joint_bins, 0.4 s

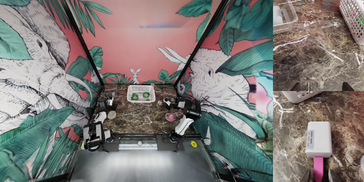R joints -19 111 51 -14 -50 -67, 368 -299 21, 44 65 -62, 82 -57 -2, 25. L joints 16 72 29 -1 28 12, 325 304 101, 73 -31 -61, -24 -95 19, 55. Camera -119 63 900, 63 -1 -77, 0 -100 2

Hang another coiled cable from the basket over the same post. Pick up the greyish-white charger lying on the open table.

140 103 140 105 139 147 69 160 144 123 162 130 138 145
